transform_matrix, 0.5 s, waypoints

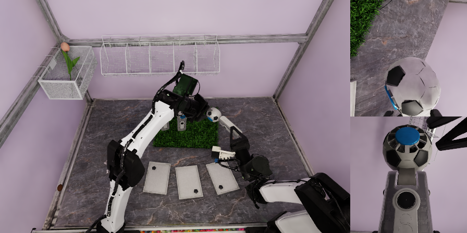R 346 -178 213, 97 18 18, -22 25 94, 47. L 421 -75 252, 28 -69 -66, 36 -57 74, 31. Camera -120 67 878, 64 -1 -77, -2 -100 -1
right matrix: -0.126 -0.224 0.966 0.346 0.951 0.248 0.182 -0.178 -0.281 0.942 0.182 0.213; gripper: 0.047
left matrix: 0.891 0.358 0.280 0.421 0.445 -0.567 -0.693 -0.075 -0.089 0.742 -0.664 0.252; gripper: 0.031

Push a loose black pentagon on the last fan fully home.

right matrix: -0.125 -0.224 0.967 0.346 0.952 0.248 0.181 -0.178 -0.281 0.942 0.182 0.213; gripper: 0.001
left matrix: 0.892 0.354 0.281 0.424 0.444 -0.570 -0.692 -0.080 -0.085 0.742 -0.665 0.246; gripper: 0.030
